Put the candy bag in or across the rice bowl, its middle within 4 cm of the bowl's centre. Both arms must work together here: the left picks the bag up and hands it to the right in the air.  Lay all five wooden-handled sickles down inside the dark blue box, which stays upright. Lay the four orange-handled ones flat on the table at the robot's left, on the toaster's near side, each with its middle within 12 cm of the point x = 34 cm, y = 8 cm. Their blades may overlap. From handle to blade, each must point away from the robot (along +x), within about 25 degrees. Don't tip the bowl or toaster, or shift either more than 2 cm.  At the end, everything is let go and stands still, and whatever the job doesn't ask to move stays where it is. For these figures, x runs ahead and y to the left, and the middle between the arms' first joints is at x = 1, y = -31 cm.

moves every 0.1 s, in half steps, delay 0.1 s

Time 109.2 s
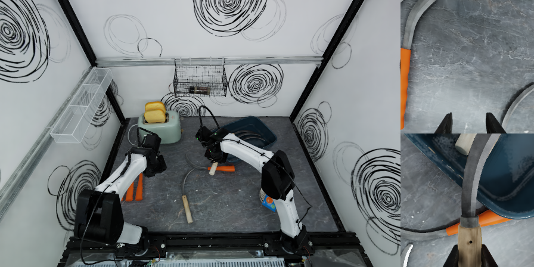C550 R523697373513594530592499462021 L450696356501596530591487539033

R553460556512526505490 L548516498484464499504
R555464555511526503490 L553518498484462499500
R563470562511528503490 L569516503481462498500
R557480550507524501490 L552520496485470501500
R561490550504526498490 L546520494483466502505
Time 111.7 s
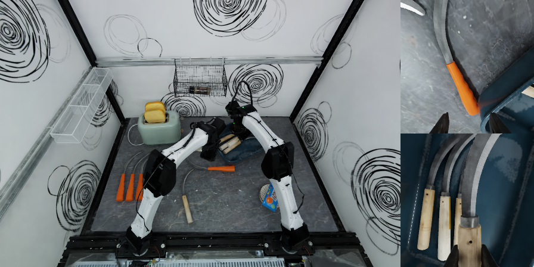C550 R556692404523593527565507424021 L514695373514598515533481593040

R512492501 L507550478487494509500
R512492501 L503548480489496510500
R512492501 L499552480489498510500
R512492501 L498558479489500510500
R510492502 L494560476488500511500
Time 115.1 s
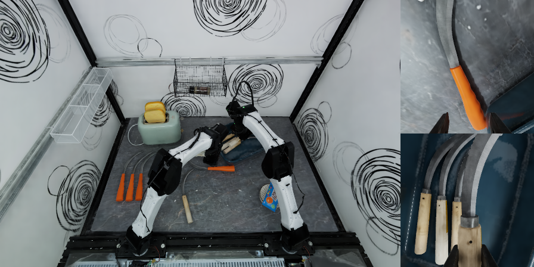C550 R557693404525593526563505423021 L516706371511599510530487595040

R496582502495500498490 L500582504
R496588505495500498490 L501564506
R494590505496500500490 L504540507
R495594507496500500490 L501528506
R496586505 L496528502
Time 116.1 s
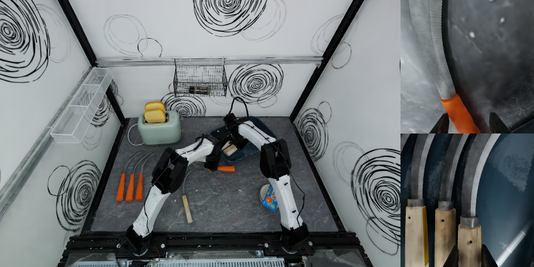C550 R557714404526594523563501423021 L518719373511599510530487595040

R497538495496500500514 L490522494498500505460
R499534494493500499509 L490522494498500505460
R500532491493500499507 L490520494498500505478
R498530492 L489518492496500506480
R499526494 L489518492496500506480
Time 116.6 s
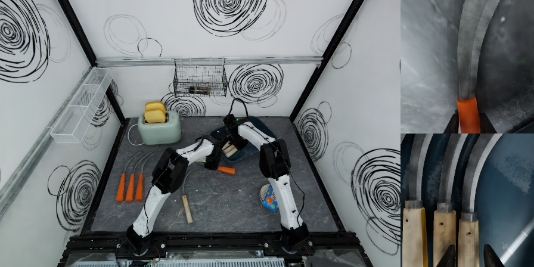C550 R557716405526594523563501423029 L518720373512599511530486594020

R499526494 L489518492496500506480
R497526495 L489518492496500506490
R496512493 L489508492496500506490
R495498489 L488496490496500506490
R492470488 L487468491496500506490
R488446486 L486440489496500506490
R487432484498498501500 L469418489498508505490
R490434480 L456404489501514502490
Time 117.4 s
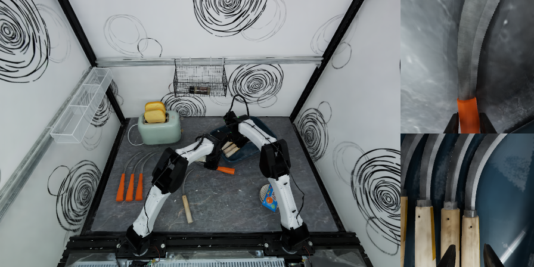C550 R557709406526594524563503422029 L517717372510599508530489595020

R494446476 L431406484501524502490
R493440481498498501500 L417408482503530501490
R492446484 L408422482503532501490
R488454477498496501500 L406440478501536502490
R481452476500494500500 L411448476500540500490
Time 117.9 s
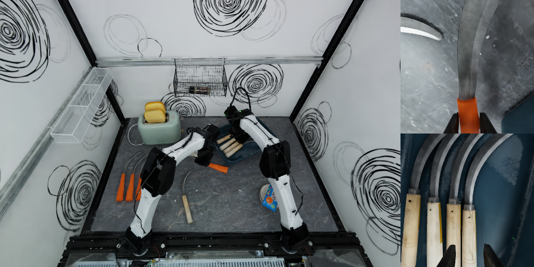C550 R557701405526594523563502422029 L505705370509599507542489590020

R476454472500492500500 L411452476502542499490
R460454457500484500500 L411454476504544498490
R449454448501478502500 L409460477504546498490
R443460437500474500500 L415464478504544498490
R436470436500470500500 L418472479504544498490
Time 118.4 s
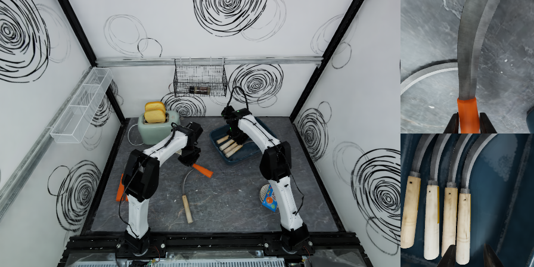C550 R552696398526594523567499426029 L487700366510599504560491579020

R431482436498468501500 L417478478504544498490
R431490434497466499500 L418480477504544498490
R447490453498474501500 L440478484504536498490
R448488450499474503500 L443478484505536497490
R443486446499472503500 L436482481505538497490
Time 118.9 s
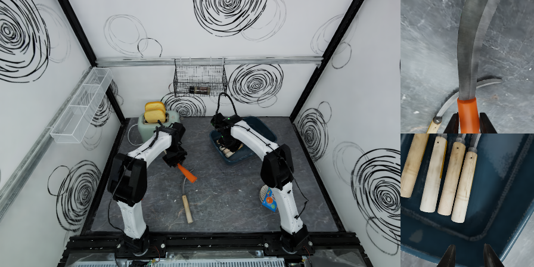C550 R541695386524594524579496439029 L472699363510599502575491565020

R439488433498468501500 L422484475503540496490
R446486447499472503500 L438480484505532497490
R442488444499472503500 L440480484505534497490
R443488441499472503500 L438484480504538498490
R440492432496468502500 L426486475504540498490
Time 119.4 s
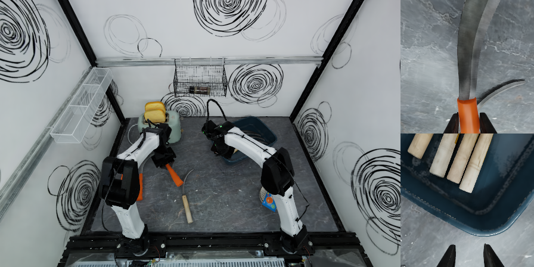C550 R531694376521594526587494452029 L459699361511599500586490551020

R448490443497474504500 L440486479504532498490
R446488442497472504505 L439486477504534498490
R444490439497472504505 L439488477504538498490
R440492427495468503500 L428490474504540498490
R451492440495474503500 L441488476502532499490
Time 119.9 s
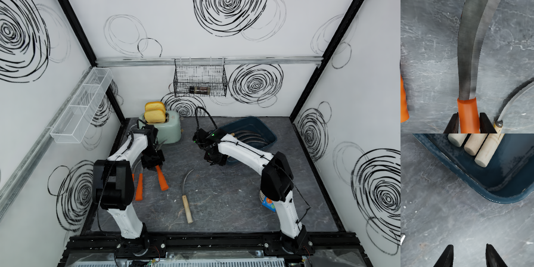C550 R522694367518594528593492465033 L447700359512599498593490536020

R448492437495474503500 L453494479504530500490
R448492432495472503500 L461502482504530500490
R441492425495468503500 L457510482504528500490
R453492434495474503500 L461504491505520502490
R452494432492472502505 L471504497507516501490
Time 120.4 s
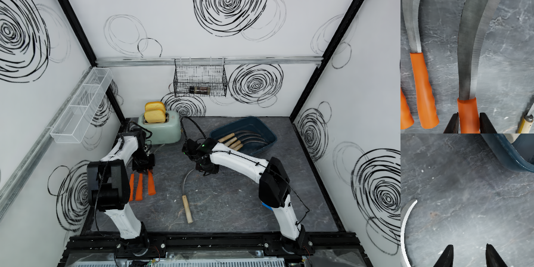C550 R510694355514594531598491482033 L436703355512599495597489521020

R451494431492472502505 L485508501507514501490
R446496424491468500500 L488514499505510502490
R454496436492474502500 L488508499505506502490
R448500434492472502500 L489502501
R448508432490472498500 L491498500
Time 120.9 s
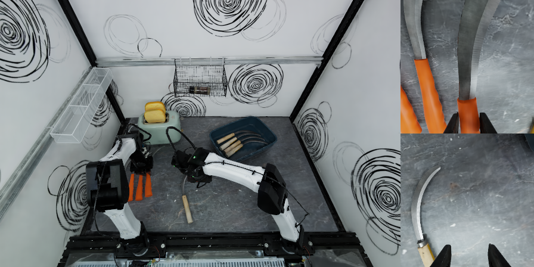C550 R501693344509594532600491498038 L434705355512599496598489515020

R439512425490468498500 L491496500
R451518435489474497500 L492496497
R454530432487472493500 L492496497
R454532432489472492500 L492496497
R451532431490472494500 L492496497
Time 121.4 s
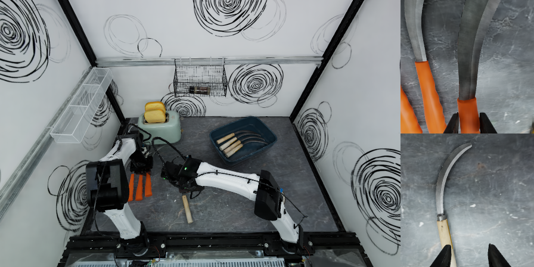C550 R492692334504595532599492512038 L434706355512599496598488515020

R462528439490476494500 L492496497
R471536447490480494500 L492496497
R478540462490484494500 L494496496
R481544467491486496500 L495496498
R479544468491486496500 L497494499
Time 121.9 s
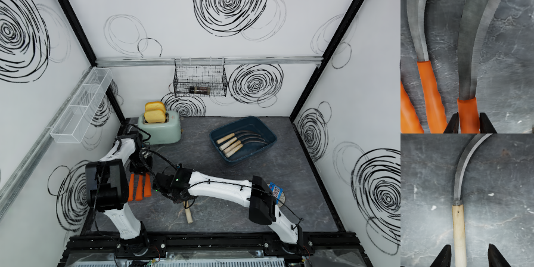C550 R485696326502595531597490524038 L433706355512599496598489514020

R479540468492488497500 L498494501
R485536470492490497500 L498494501
R490538476492492497500 L498494501
R492538480492492497500 L500494500
R496544479492492497500 L498494501
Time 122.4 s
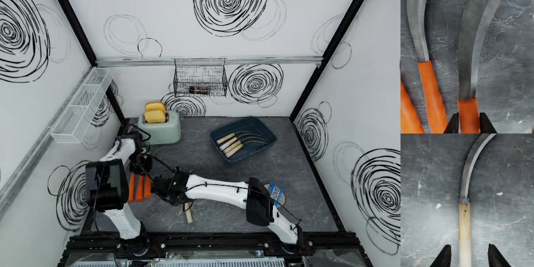C550 R482699325501595531596490527038 L433706355512599496598489514020

R496546479491492496500 L500492500
R499544480491494496500 L500492500
R494534480492494497500 L498492501
R497532481494494496500 L498492501
R499530480493494495500 L498492501
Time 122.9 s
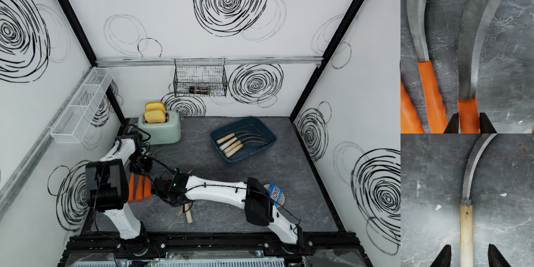C550 R482701325500595531596491527038 L433706355512599496598489514020

R501530479493494495500 L500492500
R501530479493494495500 L500492500
R501530479493494495500 L500494500
R501530479493494495500 L500494500
R502530479492494493500 L500496500
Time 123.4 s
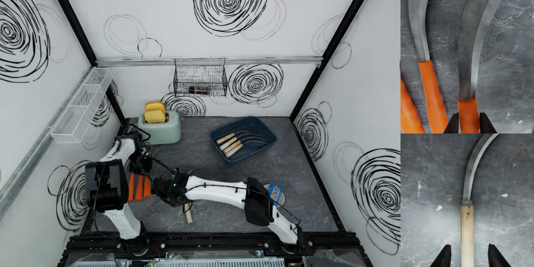C550 R481701325500595531596491527038 L433706355512599496598489514020

R503530480492494493500 L500496500
R502526481493494495500 L500496500
R503520485494496496500 L500496500
R502518486494496496500 L500496500
R502516486494496496500 L500496500
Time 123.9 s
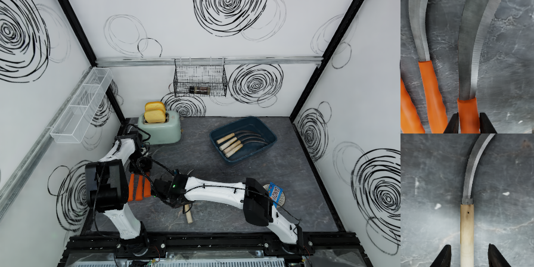C550 R482703324501595530595490528038 L433706355512599497598489514020

R500514487495496498500
R500514487495496498500
R500514487495496498500
R500514487495496498500
R500514487494496496500
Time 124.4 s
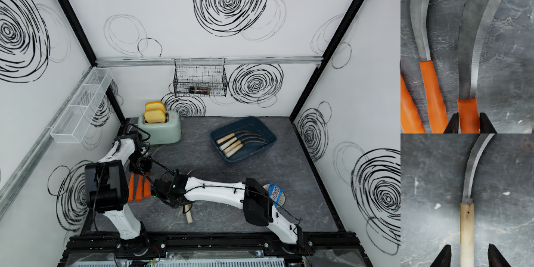C550 R482704324501596530595490528038 L433705355512599497598489514020

R501512488496496497500
R499510489
R499510489
R500510491
R500510491
